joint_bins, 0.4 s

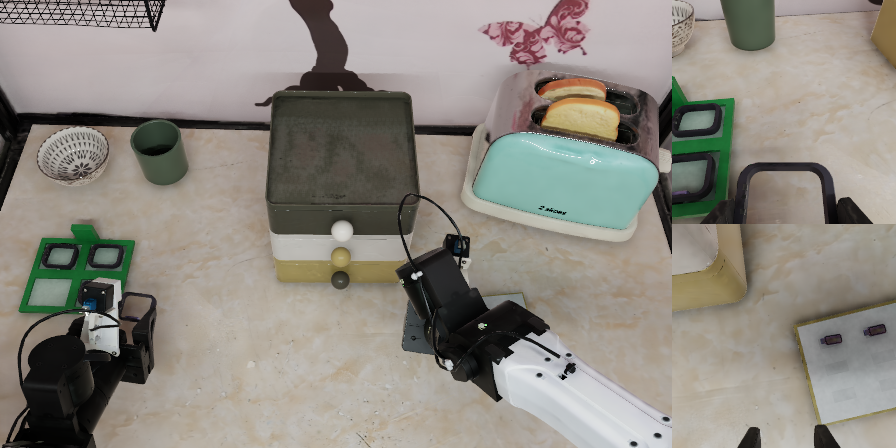R joints 32 92 61 -32 17 36, 343 -145 97, 51 -1 -86, -12 -99 -6, 29. L joints -4 85 14 48 3 1, 354 269 77, 91 -12 -39, -13 -99 -1, 49. Camera 5 0 867, 54 -1 -84, 1 -100 2

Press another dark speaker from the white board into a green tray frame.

121 121 99 174 133 105 80 161 133 147 104 150 141 93
